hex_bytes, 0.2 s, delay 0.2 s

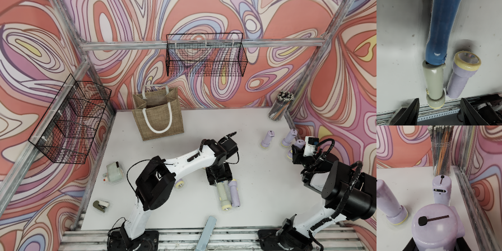R 526 780 479, 0 30 95, 100 4 -2, 36. L 132 796 309, 25 96 -16, 96 -22 15, 55. Camera 882, -2 78 63, 100 2 0

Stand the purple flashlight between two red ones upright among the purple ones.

7FD8078027EF8087FAFFF8027FB8117FA7FA7F970A
